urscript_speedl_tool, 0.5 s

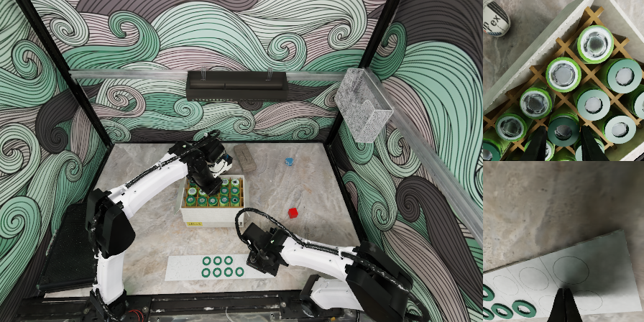R 78 849 242, -17 98 6, 91 18 -38, 0. L -88 698 460, 19 96 19, 73 0 -69, 30. Camera 865, 2 76 65, 100 -2 0

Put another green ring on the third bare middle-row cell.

speedl(in_tool([0.000, 0.000, 0.000, 0.00, 0.00, 0.00]), a=5) # right
rq_move(255) # right
speedl(in_tool([0.008, 0.000, -0.032, 0.02, 0.08, 0.01]), a=5) # left
rq_move(161) # left
